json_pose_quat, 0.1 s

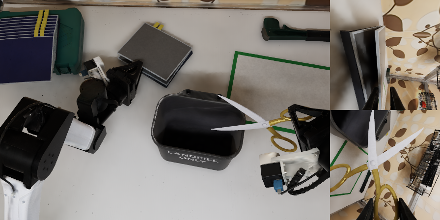R 258 -222 298, 79 35 -51, 39 36 85, 35. L 497 92 51, 83 -52 -19, 17 -10 98, 18. Camera 14 -22 908, 39 4 -92, 2 -100 -4
{"right": {"position": [0.258, -0.222, 0.298], "rotation": [0.305, 0.408, 0.767, 0.391], "gripper": 0.035}, "left": {"position": [0.497, 0.092, 0.051], "rotation": [0.557, 0.674, 0.377, 0.305], "gripper": 0.018}}

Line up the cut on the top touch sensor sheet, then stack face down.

{"right": {"position": [0.257, -0.222, 0.298], "rotation": [0.304, 0.408, 0.767, 0.391], "gripper": 0.000}, "left": {"position": [0.496, 0.093, 0.049], "rotation": [0.548, 0.681, 0.382, 0.299]}}
